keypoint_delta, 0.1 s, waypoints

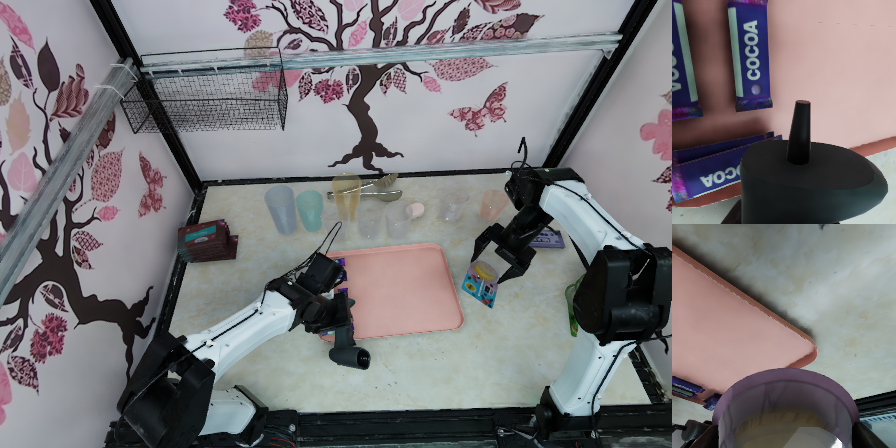R 310 742 427, -37 91 -19, 69 13 -72, 68. L -27 808 337, 40 90 17, 91 -41 5, 33. Camera 886, -4 79 61, 100 5 0

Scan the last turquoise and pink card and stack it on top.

R530490492511504489497499508 L512496498459518501518489508
